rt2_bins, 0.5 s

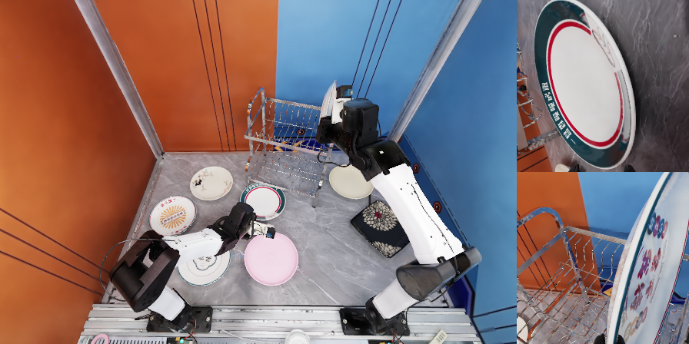R 450 -144 449, 93 19 -32, 17 -98 -10, 5. L 333 84 81, 70 -29 -66, -61 24 -76, 26. Camera -114 35 889, 64 3 -77, 1 -100 -2

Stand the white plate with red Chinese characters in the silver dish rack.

0 128 128 128 128 128 128 255 128 128 127 128 128 128 183
